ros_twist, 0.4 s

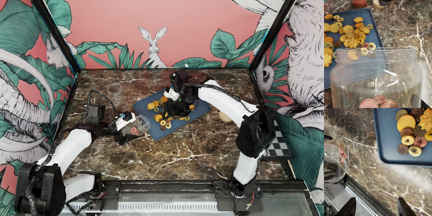R 274 -15 174, -12 50 -86, 30 -80 -51, 53. L 238 148 131, 26 -80 -54, -95 -30 -2, 82. Camera -139 8 871, 55 1 -83, 0 -100 -2

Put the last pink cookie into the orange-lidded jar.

right_twist: {linear: {x: 0.034, y: 0.005, z: -0.108}, angular: {x: -0.54, y: -0.03, z: -0.25}}
right_gripper: {position: 0.053}
left_twist: {linear: {x: -0.010, y: 0.042, z: -0.001}, angular: {x: 0.00, y: 0.00, z: 0.00}}
left_gripper: {position: 0.041}
